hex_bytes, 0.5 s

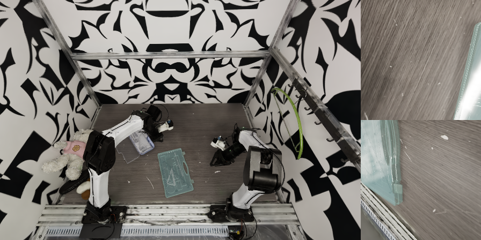R 177 791 333, -63 75 -20, 71 66 22, 32. L -120 801 496, 31 95 8, 43 -6 -90, 21. Camera 889, 0 78 62, 100 0 0

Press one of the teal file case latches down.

800800800800800800A3661852D72D82187C733C4B
